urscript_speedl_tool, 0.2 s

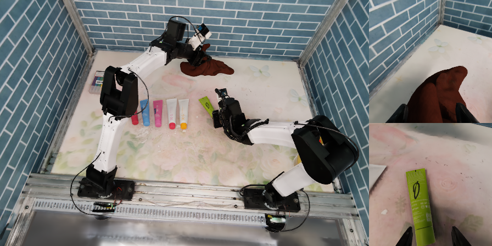R 163 756 507, -13 62 77, 97 -7 22, 43. L 101 632 716, 81 45 37, 42 -1 -91, 52. Camera 830, 2 86 51, 100 -2 0

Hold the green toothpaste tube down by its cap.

speedl(in_tool([-0.022, -0.035, -0.023, -0.33, 0.04, -0.71]), a=5) # right
rq_move(137) # right
speedl(in_tool([0.006, 0.001, -0.001, 0.05, 0.01, -0.01]), a=5) # left
rq_move(169) # left
